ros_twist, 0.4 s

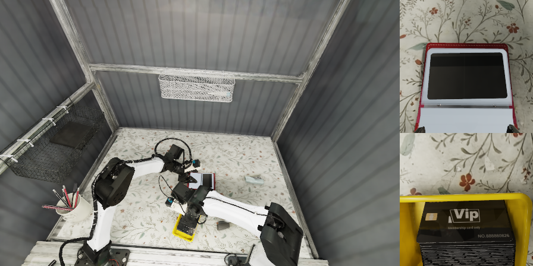R 152 -33 81, 5 18 -98, 95 -30 0, 95. L 372 -45 51, 1 -78 -63, -100 -1 0, 60. Camera -78 -69 843, 70 1 -71, 5 -100 3

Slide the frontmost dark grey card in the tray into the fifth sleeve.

right_twist: {linear: {x: 0.000, y: 0.000, z: 0.000}, angular: {x: 0.00, y: 0.00, z: 0.00}}
right_gripper: {position: 0.096}
left_twist: {linear: {x: 0.000, y: 0.004, z: 0.000}, angular: {x: -0.01, y: 0.01, z: 0.00}}
left_gripper: {position: 0.060}
